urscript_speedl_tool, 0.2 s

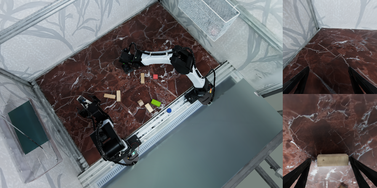R -69 1041 487, -20 92 34, 85 0 52, 92. L -360 995 216, -75 40 53, 60 7 80, 92. Camera 1064, 0 96 26, 100 0 0

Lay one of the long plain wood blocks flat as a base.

speedl(in_tool([0.000, 0.000, 0.000, 0.00, 0.00, 0.00]), a=5) # right
rq_move(0) # right
speedl(in_tool([0.000, 0.000, 0.000, 0.00, 0.00, 0.00]), a=5) # left
rq_move(0) # left
